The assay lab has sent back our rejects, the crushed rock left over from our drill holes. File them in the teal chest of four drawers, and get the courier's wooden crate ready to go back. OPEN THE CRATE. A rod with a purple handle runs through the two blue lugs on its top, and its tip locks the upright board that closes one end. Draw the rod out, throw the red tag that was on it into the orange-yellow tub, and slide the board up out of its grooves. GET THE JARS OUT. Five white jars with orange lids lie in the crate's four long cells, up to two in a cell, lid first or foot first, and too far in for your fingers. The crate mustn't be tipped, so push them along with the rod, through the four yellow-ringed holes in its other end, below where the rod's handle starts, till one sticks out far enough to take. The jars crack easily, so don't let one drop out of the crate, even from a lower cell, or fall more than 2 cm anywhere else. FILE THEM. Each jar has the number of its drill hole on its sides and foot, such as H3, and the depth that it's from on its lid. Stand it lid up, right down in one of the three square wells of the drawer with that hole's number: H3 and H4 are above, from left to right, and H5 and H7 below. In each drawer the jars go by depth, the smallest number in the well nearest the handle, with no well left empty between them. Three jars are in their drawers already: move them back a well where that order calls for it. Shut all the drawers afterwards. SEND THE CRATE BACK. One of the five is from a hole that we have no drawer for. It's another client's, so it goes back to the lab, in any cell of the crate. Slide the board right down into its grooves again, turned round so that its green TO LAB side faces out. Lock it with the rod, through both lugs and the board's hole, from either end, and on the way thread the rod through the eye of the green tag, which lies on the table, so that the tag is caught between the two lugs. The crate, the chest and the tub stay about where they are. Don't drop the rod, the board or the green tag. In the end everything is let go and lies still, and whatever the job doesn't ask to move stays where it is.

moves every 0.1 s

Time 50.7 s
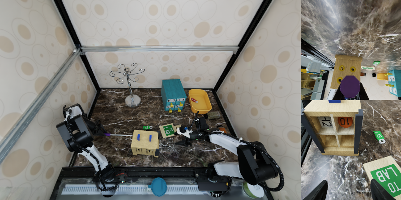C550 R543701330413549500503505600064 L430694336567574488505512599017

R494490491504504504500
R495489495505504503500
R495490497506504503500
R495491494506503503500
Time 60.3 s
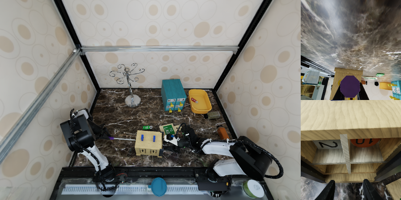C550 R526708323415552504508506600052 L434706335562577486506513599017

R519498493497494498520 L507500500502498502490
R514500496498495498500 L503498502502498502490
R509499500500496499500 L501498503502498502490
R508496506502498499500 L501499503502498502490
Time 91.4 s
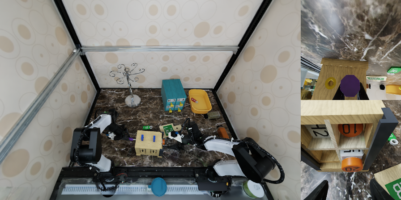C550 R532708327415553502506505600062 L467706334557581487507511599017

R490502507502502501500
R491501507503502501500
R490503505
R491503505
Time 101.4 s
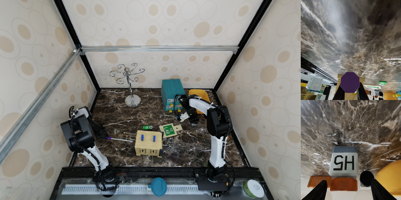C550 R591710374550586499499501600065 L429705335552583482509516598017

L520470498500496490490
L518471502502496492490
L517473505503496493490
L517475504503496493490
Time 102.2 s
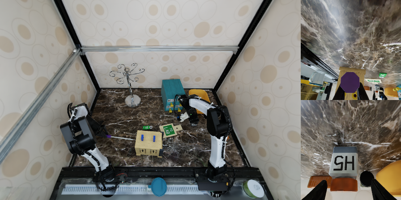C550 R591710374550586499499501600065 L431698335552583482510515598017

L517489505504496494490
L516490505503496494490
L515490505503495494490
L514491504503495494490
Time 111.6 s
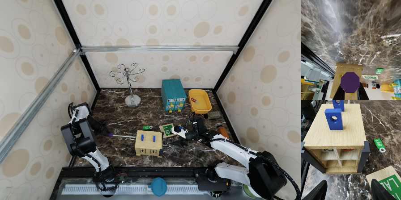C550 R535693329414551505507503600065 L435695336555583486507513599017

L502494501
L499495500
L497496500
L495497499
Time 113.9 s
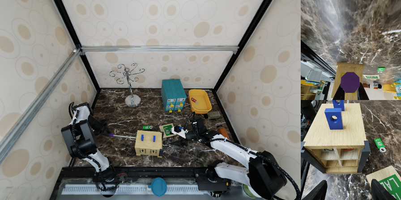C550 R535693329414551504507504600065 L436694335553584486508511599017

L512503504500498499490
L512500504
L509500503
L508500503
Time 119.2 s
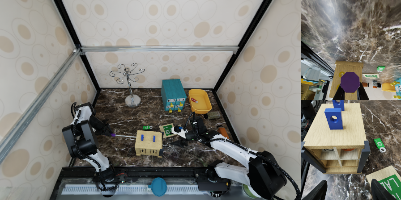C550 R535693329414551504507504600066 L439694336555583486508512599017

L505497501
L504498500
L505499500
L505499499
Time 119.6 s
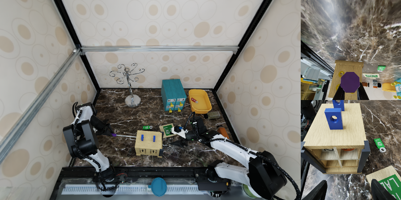C550 R535693329414551504507504600066 L440695336555582486508512599017

L505499498
L505497498
L504496499
L502497499
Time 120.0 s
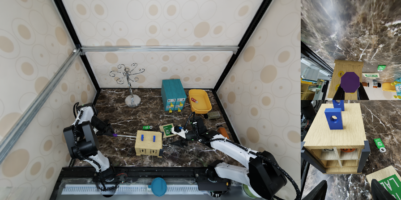C550 R535693329414551504507504600066 L442695336555582486507512599017

L502497499
L503497499
L504497499
L500500500500500500490
L500500500
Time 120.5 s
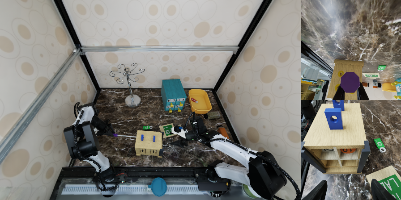C550 R535693329414551504507504600066 L442695336555583486508512599017

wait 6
L508501501501499500490
L514502503502498500490
L516502503502498500490
L514499504503498501490
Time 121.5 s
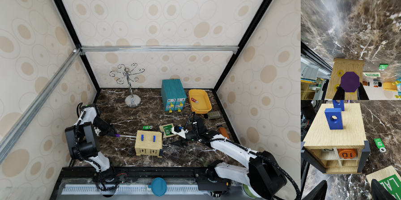C550 R535693329414552504507504600066 L446696335556582486508512599017

L511498504503498501490
L510497503502498501490
L509497503502498501490
L507497503502498501490
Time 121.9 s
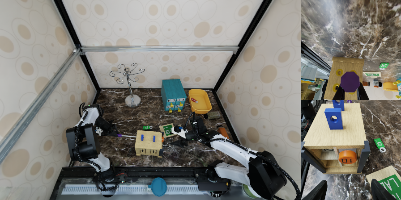C550 R535693329414552504507504600066 L449695335555582486508512599017

L506497501
L506496499501499502490
L506496499
L504496499
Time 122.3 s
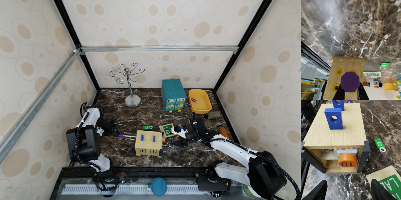C550 R535693329414552504507504600066 L451695335555583486507512599017

L502497499
L501498499
L501498499
L501498500
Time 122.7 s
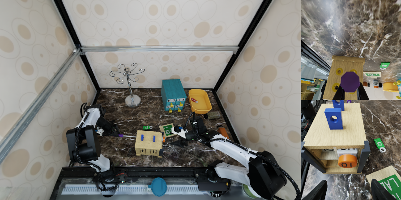C550 R535693329414552504507504600066 L451695335555583486507512599017

L501498500
L500498500
hold
hold
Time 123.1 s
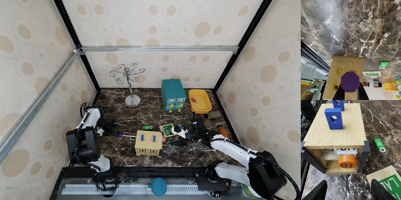C550 R535693329414552504507504600066 L451694335554583487507511599017

hold
hold
R493504500
R487507499
R484509500
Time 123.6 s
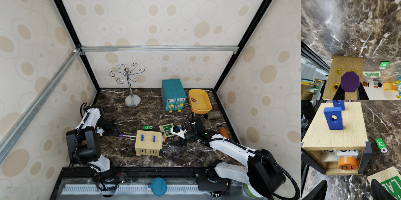C550 R532694328415552503507504600066 L451694335554583487506511599017

R485509501
R488508502
R490508501
R492507501
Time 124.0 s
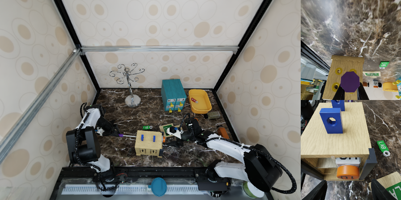C550 R528696329415552504507504600066 L451694335554583487506511599017

R493508500
R493508500
R493509499
R495507499
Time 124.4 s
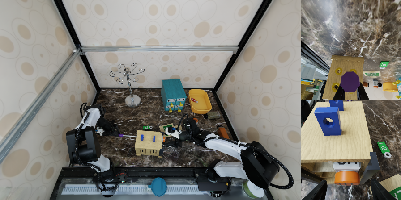C550 R526697329415552504507504600066 L451694335554583487506511599017

R498505499
R500504499
R500504498
R501505498500500500495
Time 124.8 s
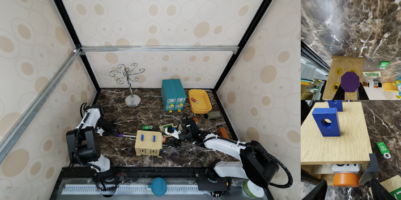C550 R526697329415552505508503600065 L451694335554583487506511599017

R501505498500500500495
R501504498500500500490
R500502498500500500490
R499501499501500500490
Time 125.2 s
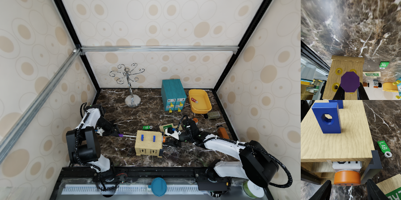C550 R526698329415552505508504600052 L451694335554583487506511599017

R499500500501500500490
R500500500500500500490
R500500500500500500490
R500500500500500500490
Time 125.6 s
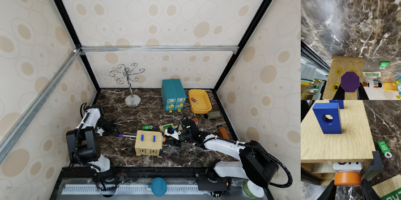C550 R526699329415552505508503600037 L451694335554583487506511599017

R500500500500500500490
R501500500500500500490
R501500500500500500495
R501500500500500500495
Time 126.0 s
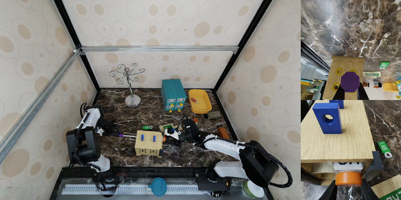C550 R526698329415552505508503600035 L451694335554583487506511599017

R500500500500500500495
R500500500500500500505
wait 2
R513501492497498500500
R526502484494495500500
R529502480493493500500
R532498486497496500500
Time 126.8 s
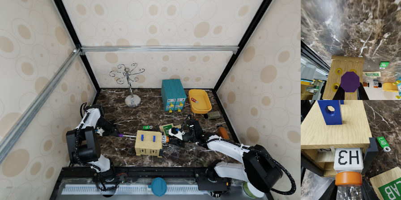C550 R532698328415552504508505600035 L451694335554583487506511599017

R531494493501498501500
R523494493
R511494492501496502500
R513499489499495496500
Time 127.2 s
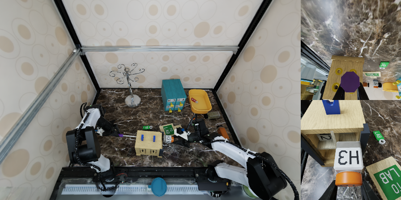C550 R539699328416553506510504599035 L451694335554583487506511599017

R522502487496496489500
R531503487495497484500
R535502488496497481500
R538500496499497477500
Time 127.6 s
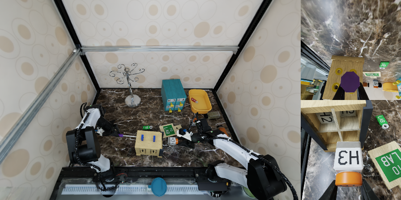C550 R548701326425566504511507599035 L451694335554583487506511599017

R540498502500497475500
R538494508501496473500
R537494509501496472500
R536495506499495472500
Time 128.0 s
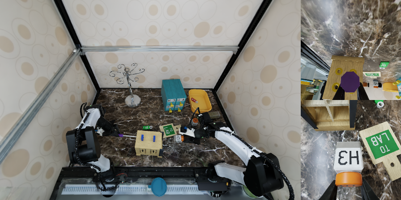C550 R559699331443582505511501599035 L451694335554583487506511599017

R537495504498496471500
R538494504497496471500
R537492504497496471500
R536490503496495471500
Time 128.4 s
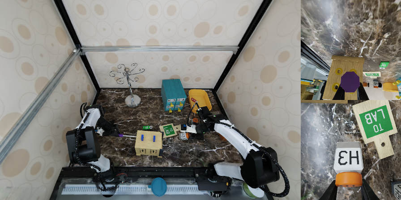C550 R569698336467594506509497600035 L451694335554583487506511599017

R535489503496494471500
R536489503496494471500
R536488503496495471500
R537488505496496471500
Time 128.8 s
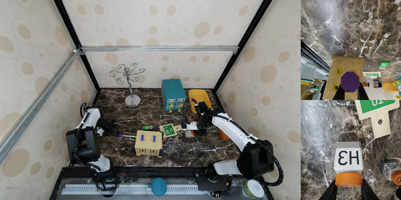C550 R577695340490599504505496600035 L451694335554583487506511599017

R537487507496496470500
R536489508497496470500
R536490509497496470500
R536494511498497470500
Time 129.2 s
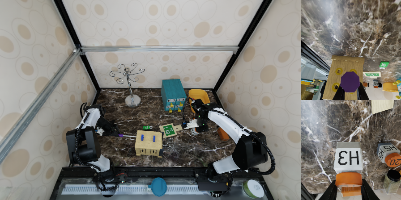C550 R586694346519598504502496600035 L451694335554583487506511599017

R536496514499498471500
R532504515500498473500
R527509515501499476500
R521510514501499481500
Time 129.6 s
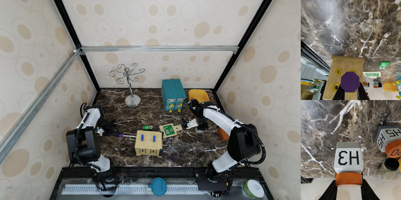C550 R594697351540591505500495600035 L451694335554583487506511599017

R515512505499499486500
R511512497497499490500
R509510492495500493500
R507508492495500494500
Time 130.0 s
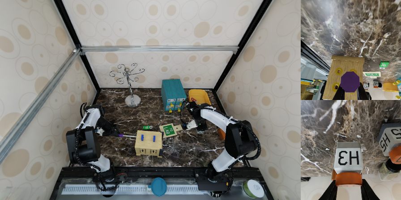C550 R596702352546589504500495600035 L451694335554583487506511599017

R506507492495499495500
R506507491494499495500
R506507490494499495500
R506507490494499495500
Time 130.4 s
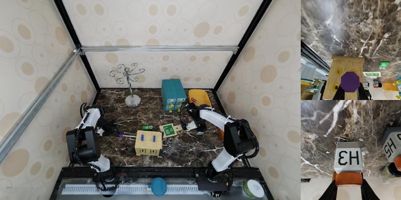C550 R596705352546589503500497600035 L451694335554583487506511599017

R506505490494499495500
R505502492495499495500
R505500493495499496500
R505498493496499496500
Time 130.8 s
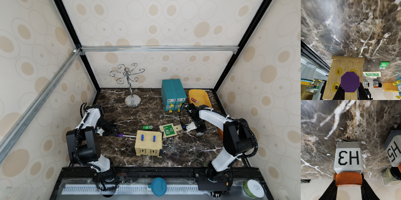C550 R597706351547588502500498600035 L451694335554583487506511599017

R505498492495499496500
R505498492495499496500
R505498492495499496500
R504498493496499496500
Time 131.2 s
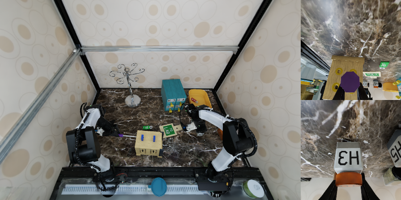C550 R597706350549587500499500600035 L451694335554583487506511599017

R503497495497499497500
R502498497
R501499499
hold
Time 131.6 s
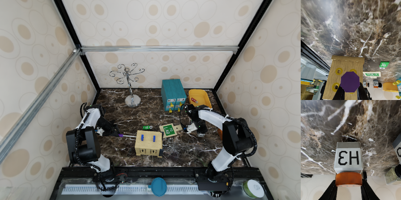C550 R598706349551586499499503600035 L451694335554583487506511599017

hold
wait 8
R499503503502500501500 L508500502
R498506505503501501500 L515500503500499500490
R499510502502500501500 L521500503
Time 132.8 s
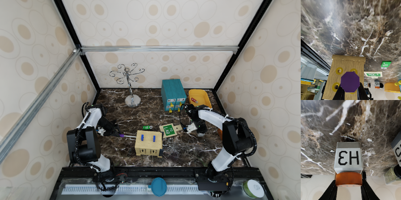C550 R598706350550586499499501600035 L454694335553583486508512599017

R500513499500500500500 L522500503501497500490
R501512497 L523500502501496499490
R501510496 L522500501501496499490
R501507497 L517500502501496498490
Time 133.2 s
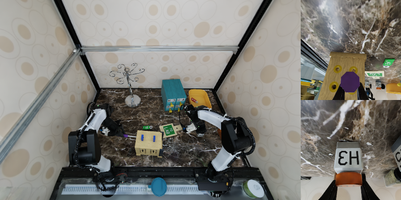C550 R598708350550586499499502600035 L460694334552584486508512599017

R501505497500500500531 L515500502501496498490
R501505496499500500531 L513500502501497498490
R501505496499500500519 L514500502501497498490
R501504497 L512500502501498498490
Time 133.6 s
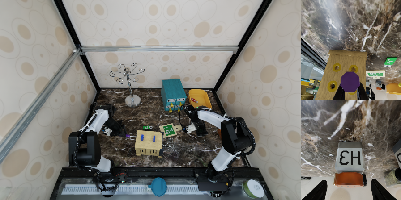C550 R598708350551586499499502600066 L463694334552584485508512599017

R500503498 L512500501501498498490
L512500500
L512500499
L510500499
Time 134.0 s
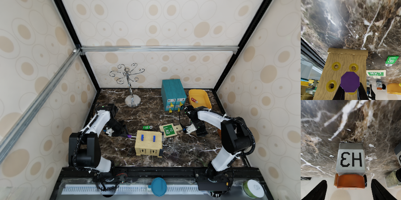C550 R598709349551586499499502600066 L466694334552584486508512599017

L507500500
L505500501
L504500501
L504500501
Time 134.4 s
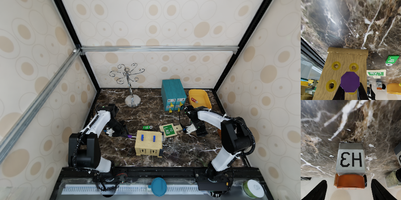C550 R598709349551586499499502600066 L466694334552584486507512599017

L504500501
L504500501
L503500501
L502499501
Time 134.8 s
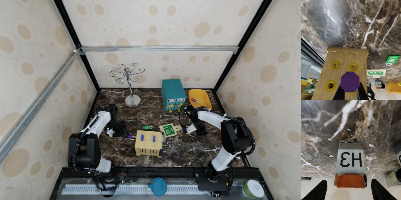C550 R598709349551586499499502600066 L467694333553584486506512599017

L501499502
hold
hold
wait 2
R498483492497501500500
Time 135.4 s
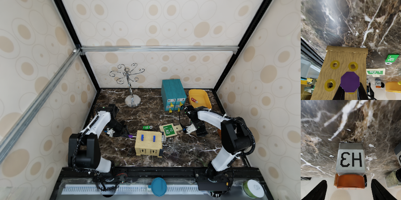C550 R598709349551586499499502600066 L467694334554583487506512599017

R497466484494501499500
R490454488495501502500
R484448495499502505500
R476459496502503513500
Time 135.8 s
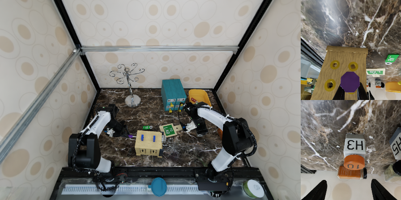C550 R594699348548587496498505600066 L467694334554583487506512599017

R470473492502503519500
R466486489502503525500
R463492490503502528500
R460492492504502530500
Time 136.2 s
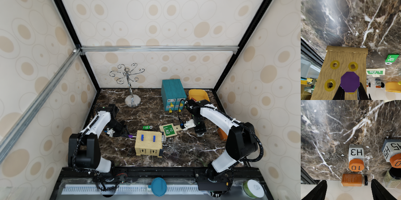C550 R585695346529596496500504600066 L467694334554583487506512599017

R459493492505502531500
R459493492505502532500
R459492493505502532500
R459490495506503533500
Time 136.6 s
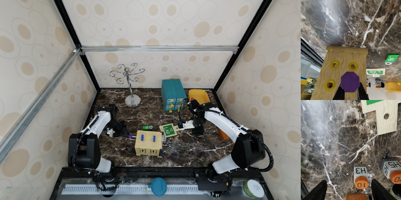C550 R575695341502600498502502600066 L467694334554583487506512599017

R459488497506503533500
R459486497506503534500
R459484498506504534500
R459483498506503534500
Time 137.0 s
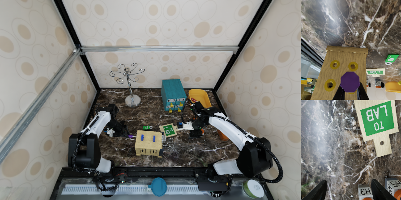C550 R565694338474597500504501600066 L467694334554583487506512599017

R459481499506503535500
R460479500506502534500
R460478500507502534500
R461476500507501534500
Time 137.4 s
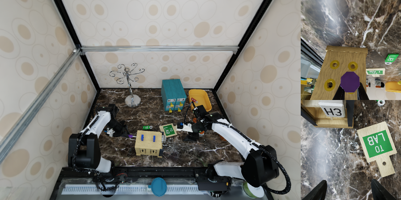C550 R556693334449586502506502600066 L467694334554583487506511599017

R461474499507500534500
R461472499507499534500
R461470499507498535500
R463468501509498534500
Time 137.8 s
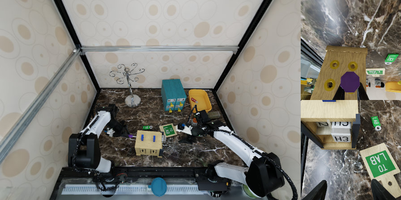C550 R547692331428569504507502600066 L467694334554583487506511599017

R465465503511498533500
R470475503509499525500
R475484503506500517500
R480491503503500511500
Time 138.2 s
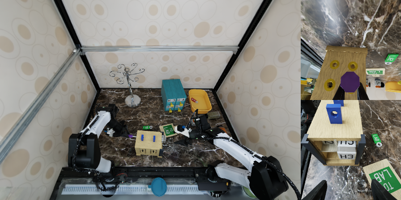C550 R540691329417556505507502600066 L467694334554583487506511599017

R485493504503500508500
R488494504502501506500
R489496504502500505500
R490496504502500504500
